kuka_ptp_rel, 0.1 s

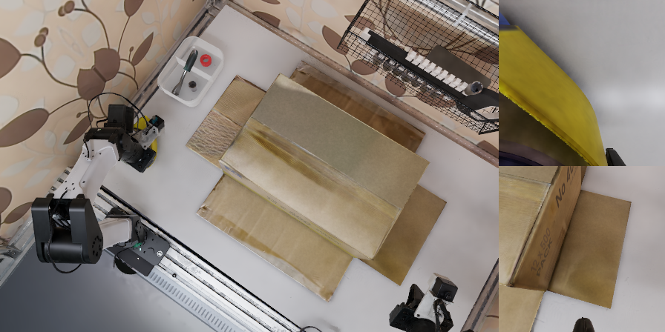R joints -20 54 55 -51 -23 -26, 264 -332 227, 68 17 -71, 24 -97 0, 0. L joints 32 80 41 -48 5 33, 195 408 42, 11 -4 -99, -4 -100 3, 31. Camera 157 21 1065, 17 12 -98, 54 -84 -1

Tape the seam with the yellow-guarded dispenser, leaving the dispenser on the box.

L: PTP_REL {A1 0.23, A2 -2.31, A3 4.09, A4 -5.01, A5 1.48, A6 0.13}
L: GRIP(0.0)
